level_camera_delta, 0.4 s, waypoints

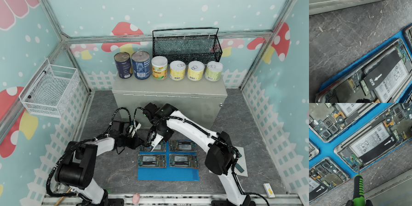R 14 777 390, -5 100 8, -79 -8 61, 12. L -96 868 409, 70 67 25, 68 -52 -51, 0. Camera 908, -2 78 62, 100 3 0

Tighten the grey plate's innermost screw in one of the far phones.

R502525496491499495488 L501517502503502497500
